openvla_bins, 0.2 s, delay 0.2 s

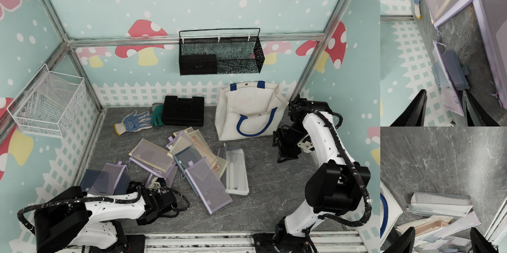R 345 103 809, -15 63 77, -3 77 -64, 69. L -228 253 840, -51 -24 83, 29 85 43, 43. Camera 886, -1 -64 -77

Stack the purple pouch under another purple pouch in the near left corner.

128 128 128 128 128 128 194 169 132 121 134 159 171 141
